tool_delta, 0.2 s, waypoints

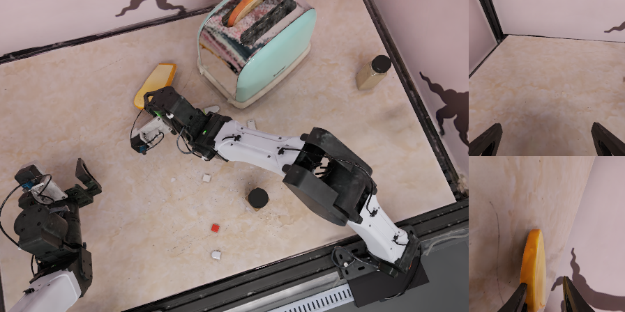R -189 689 295, -64 52 56, -43 -85 30, 36. L -379 667 112, -38 40 84, 91 0 41, 92. Camera 750, 1 97 22, 100 -1 0

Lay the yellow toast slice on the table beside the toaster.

R510499509499506502500 L500500500
